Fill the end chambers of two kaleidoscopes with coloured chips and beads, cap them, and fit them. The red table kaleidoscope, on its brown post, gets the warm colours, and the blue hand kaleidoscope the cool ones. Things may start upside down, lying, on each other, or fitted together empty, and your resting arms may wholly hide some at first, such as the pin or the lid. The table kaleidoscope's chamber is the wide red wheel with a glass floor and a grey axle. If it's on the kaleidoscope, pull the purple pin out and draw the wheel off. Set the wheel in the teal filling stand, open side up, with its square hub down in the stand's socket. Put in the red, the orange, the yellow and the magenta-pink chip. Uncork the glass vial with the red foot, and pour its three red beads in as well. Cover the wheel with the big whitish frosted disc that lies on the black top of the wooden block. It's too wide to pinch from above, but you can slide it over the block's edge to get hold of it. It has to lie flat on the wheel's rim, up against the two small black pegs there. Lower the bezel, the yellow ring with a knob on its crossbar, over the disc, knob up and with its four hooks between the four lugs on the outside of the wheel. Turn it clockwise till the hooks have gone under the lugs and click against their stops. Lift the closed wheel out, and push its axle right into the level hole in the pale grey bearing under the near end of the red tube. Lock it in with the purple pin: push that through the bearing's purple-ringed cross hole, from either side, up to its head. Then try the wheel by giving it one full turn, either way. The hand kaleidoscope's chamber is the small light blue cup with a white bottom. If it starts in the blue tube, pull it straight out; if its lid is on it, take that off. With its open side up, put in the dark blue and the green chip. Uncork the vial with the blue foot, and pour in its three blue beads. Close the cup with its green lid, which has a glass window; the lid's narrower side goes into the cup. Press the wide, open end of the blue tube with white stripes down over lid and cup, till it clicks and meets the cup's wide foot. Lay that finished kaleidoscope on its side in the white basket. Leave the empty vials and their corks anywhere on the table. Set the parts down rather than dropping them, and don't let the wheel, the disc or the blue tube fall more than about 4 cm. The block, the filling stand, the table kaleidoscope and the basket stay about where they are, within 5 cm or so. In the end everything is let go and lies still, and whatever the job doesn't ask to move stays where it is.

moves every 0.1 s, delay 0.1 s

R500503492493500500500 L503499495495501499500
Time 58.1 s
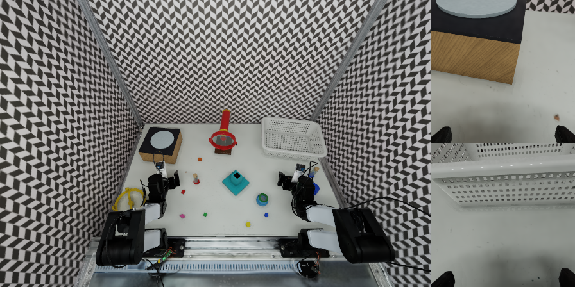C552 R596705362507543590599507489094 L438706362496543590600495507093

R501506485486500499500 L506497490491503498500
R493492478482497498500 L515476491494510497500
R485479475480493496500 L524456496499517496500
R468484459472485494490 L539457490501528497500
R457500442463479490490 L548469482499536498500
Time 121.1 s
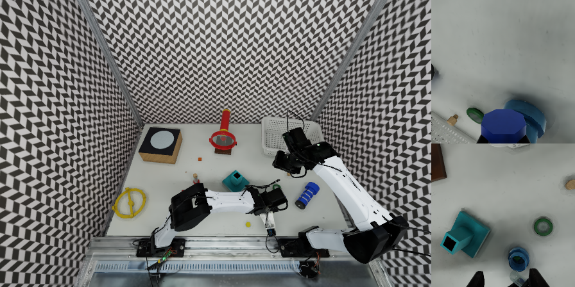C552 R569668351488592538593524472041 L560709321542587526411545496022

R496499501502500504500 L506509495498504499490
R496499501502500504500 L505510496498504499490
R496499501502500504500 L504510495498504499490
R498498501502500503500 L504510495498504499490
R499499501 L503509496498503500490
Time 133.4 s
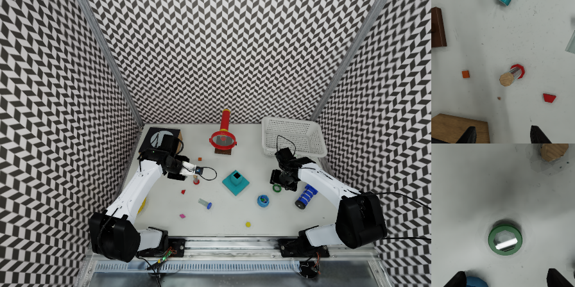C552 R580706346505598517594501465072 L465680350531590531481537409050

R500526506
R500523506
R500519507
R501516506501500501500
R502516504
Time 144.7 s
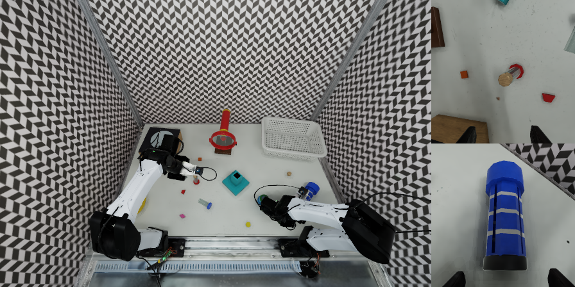C552 R600707322567556549569479430074 L465681350530591530481536409050

hold
hold
hold
hold
R503505507502500500505
R507509515505500500505
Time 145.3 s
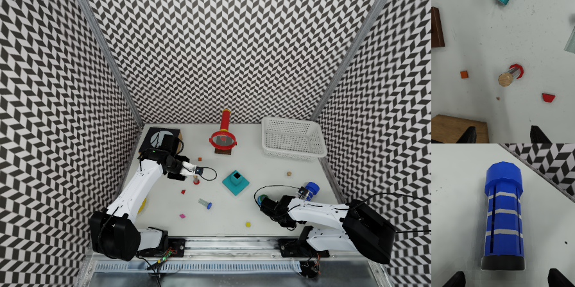C552 R600707322567556549569478431075 L465681350530591530481536409050

R509511517505500500500
R508510518505499500500
R504507519504498501500
R503506519504498501500
R502505519504498502500
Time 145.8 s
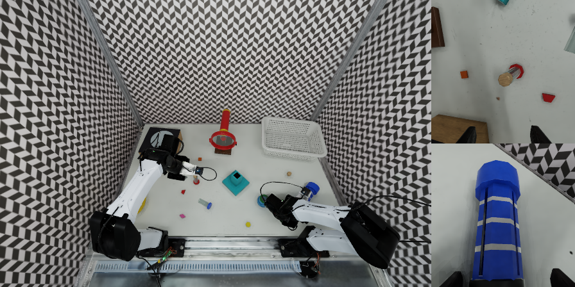C552 R605711324569554548567478429079 L465681350530591530481536409050

R502505518504498502500
R504504516503498501500
R505504514502498500500
R503505511501498499500
R500505509
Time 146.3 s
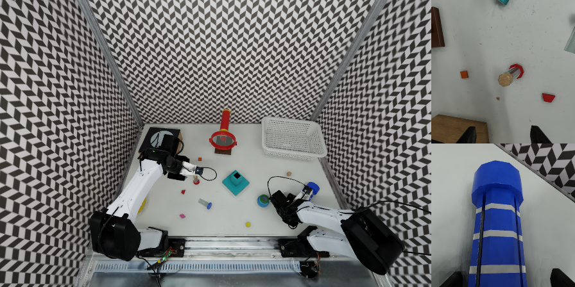C552 R609714326569554548567478429079 L465681350530591530481536409050

R498503509
R498501508
R498500507
R498499506
R499499506
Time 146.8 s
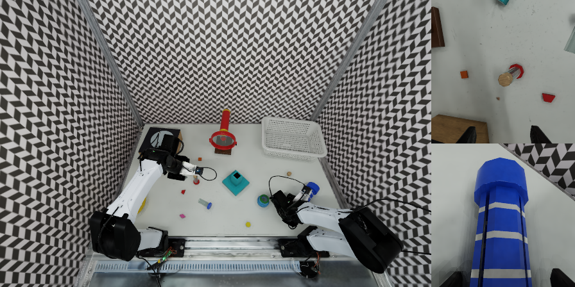C552 R609715327568554549568477431079 L465681350530591530481536409050

R499499506
R499499505
R499500504
R499499502500500500460
R500499502500500500460
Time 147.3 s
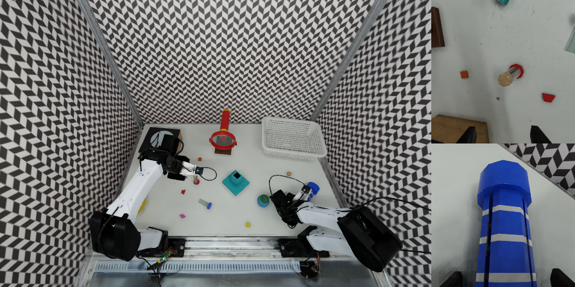C552 R609715328568553550568478430070 L465681350530591530481536409050

R500499501500500500460
R500499501500500500460
R499499501500500500460
R499499501500500500460
hold
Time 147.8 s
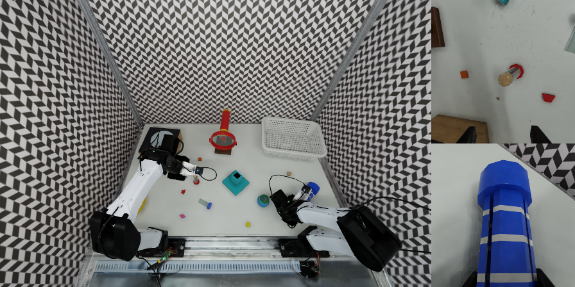C552 R609715328568553550568478430048 L465681350530591530481536409050

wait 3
R503492495496500498490 L517499503507504497500
R506485489492500496490 L533498507514507494500
R504473485490500499490 L557503499518513489500
R502466482488501502490 L573506489520516486500
R491453484488505512490 L580508482520517483500
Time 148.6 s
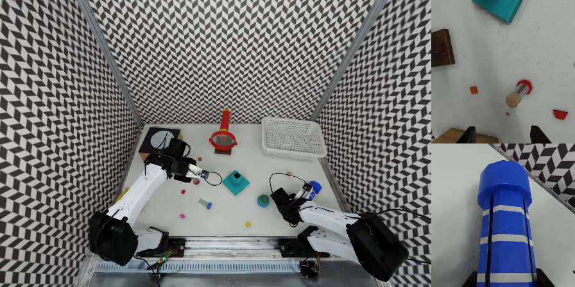C552 R609707328568555548568475431048 L478684348540585535471547417050

R482444486488511520490 L582507481520517482500
R473438487487515528490 L574507484518514482500
R470440485487517532490 L567505487517512483500
R467453481484517535490 L553504492514508486500
R465464479482518538490 L542505494511506489500
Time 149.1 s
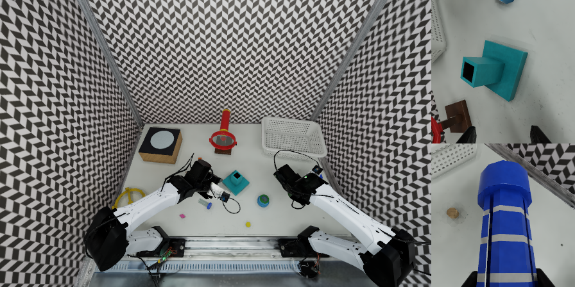C552 R597679331551578538564496423048 L506692337562571534460565435050

R460477481482518540490 L529503498508503492500
R455484484482518543490 L519501499506501494500
R450493487483518545490 L510500501504499495500
R447496490484518546490 L505501501502499497500
R445501492486517547490 L502502501
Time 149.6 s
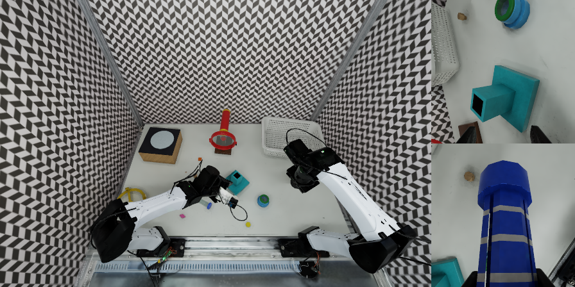C552 R585671330518597518544509411048 L514692336567565535461571441050

R443502495487517548490 L501503500
R443502498488517549490 L501502500
R442503503489517550490 L501502500
R446507503489516547490 L500503499
R449507504490517545490 L500503499
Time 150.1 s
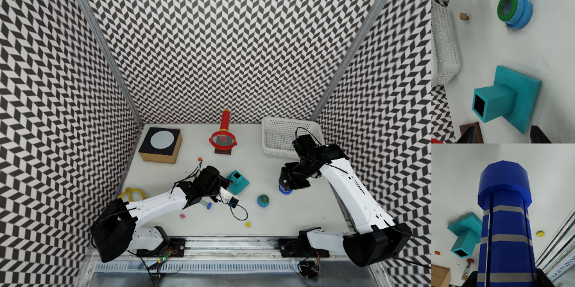C552 R570674330471595505516511402048 L514693337568564535462572441050

R459511502492514536490
R467513500494511529490
R477511499497506520490
R483510499499503515490
R487502500501502512490
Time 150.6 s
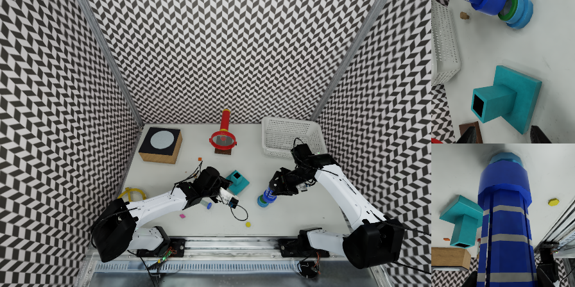C552 R561684328445584501498500400048 L514693337568564536463572441050

R489497500501501510490
R489493500501501509490
R490492499501500509490
R490493498501500508490
R490493497500500508490
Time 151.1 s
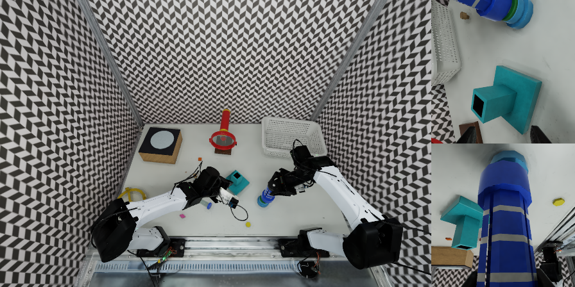C552 R560685329444582503497501400048 L514693337568564536463572441050

R492494497500500507490
R493496497499499506490
R495498498499499504490
R498499499
hold
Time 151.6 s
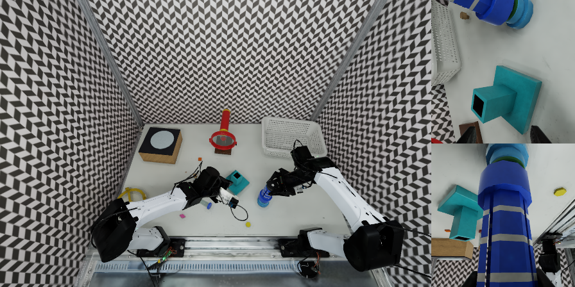C552 R558683329438579503497501400048 L514693337568564536463572441050

hold
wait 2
R499504498500500497490
R498507497499499495490
R499506497499500495490
R500504499500500496490
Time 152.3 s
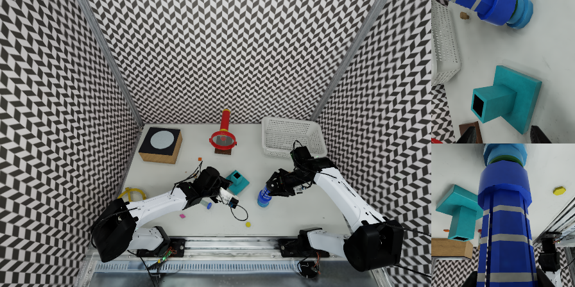C552 R557684328438579502498500400048 L514693337568564536463572441050

R501503500500501497490
R501503500501500497490
R501503500501500497490
R501502500501500497490
hold
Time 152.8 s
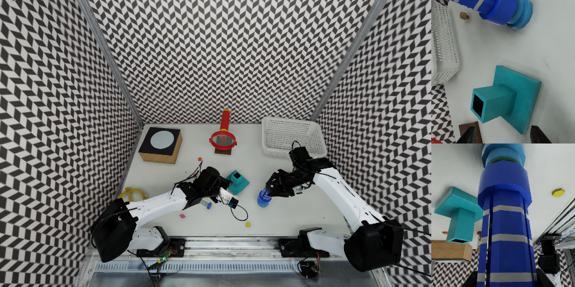C552 R557685328440580502497500400048 L514693336568564536463572441050

hold
hold
hold
hold
hold
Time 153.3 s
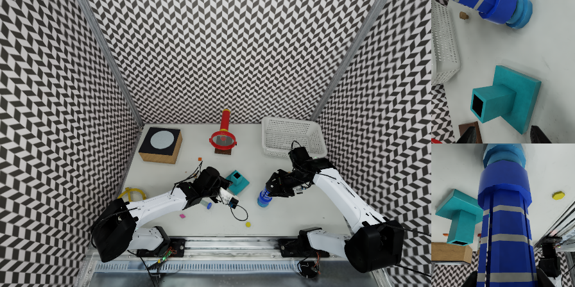C552 R557685328441581502497501400048 L514693336568564536463572441050

hold
R500501500
R501503501500500498490
R501503501
R501502500
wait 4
R500501500
R499501499
R498502499499499500490
R498503499
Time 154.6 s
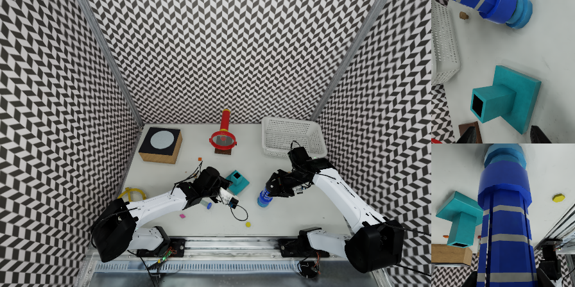C552 R557685328442582502497501400048 L514693336568564536463572441050

R499505500498499500490
R500507501497500500490
R501509501
R502510502500501501490
R503511501
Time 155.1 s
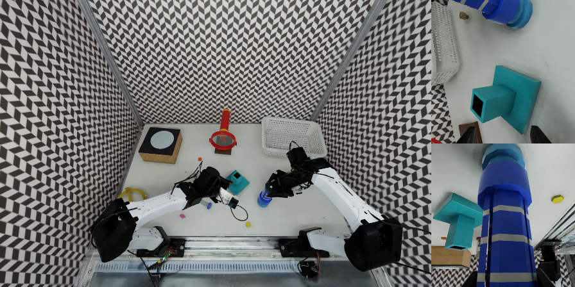C552 R557686328442582501498500400048 L514693336568564536463572441050

R503513500
R502509501
R502510501
R502510501
R502509501
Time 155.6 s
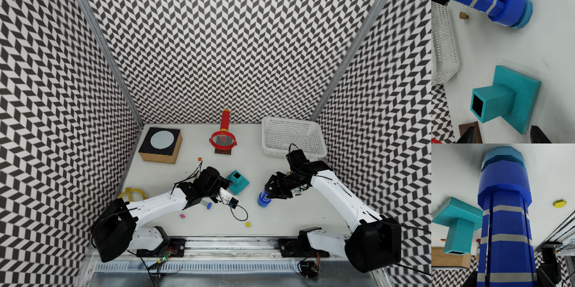C552 R557690328442581502498501400048 L514693336568564536463572441050

R502510501
R502510501
R502510501
R502507501
R502506501
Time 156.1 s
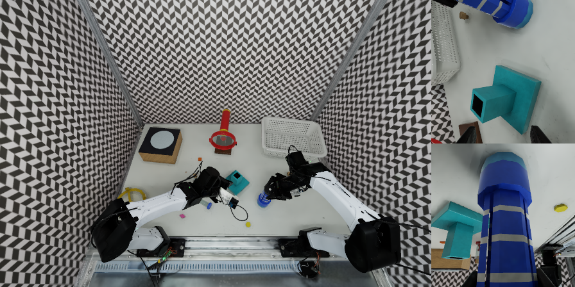C552 R557692327442581502498501400048 L514693336568564536463572441050

R503506500
R503507500
R503507500
R502506500
R502506500
R502506500
